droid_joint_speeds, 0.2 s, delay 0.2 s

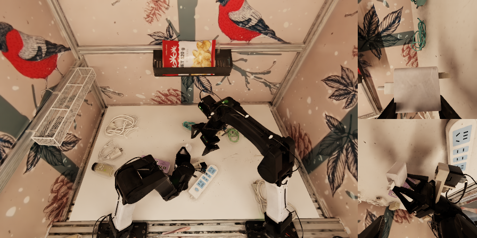R joints 33 117 116 -81 -24 97, 310 -21 189, -14 40 -91, -89 -46 -7, 93. L joints -55 112 33 60 -49 81, 331 50 86, 97 -6 -22, -22 11 -97, 49. Camera -119 68 882, 64 0 -77, -1 -100 -1

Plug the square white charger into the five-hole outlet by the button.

[0.00, 0.00, 0.00, 0.00, 0.00, 0.00, 0.00, -0.17, 0.06, -0.05, 0.34, -0.10, 0.37, 0.94]
